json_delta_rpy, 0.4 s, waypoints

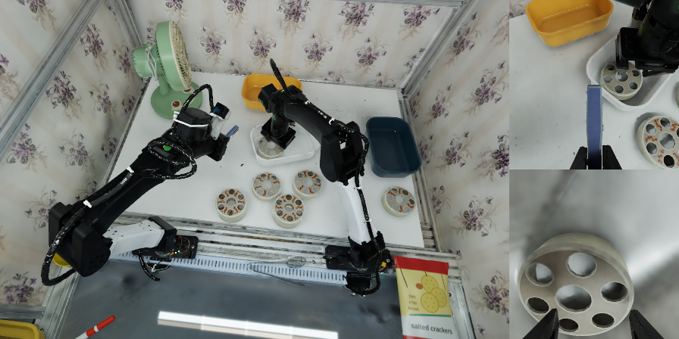R 383 -33 60, 5 4 -100, -56 -83 -6, 53. L 287 130 209, 66 -41 -63, -52 -85 0, 10. Camera -196 8 894, 49 3 -87, 7 -100 0

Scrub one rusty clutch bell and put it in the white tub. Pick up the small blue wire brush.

{"right": {"position": {"x": -4.0, "y": -4.0, "z": 4.1}, "rotation": {"roll": -0.7, "pitch": 0.5, "yaw": 0.3}, "grip": 0.58}, "left": {"position": {"x": 0.1, "y": 0.0, "z": 0.2}, "grip": 0.00}}
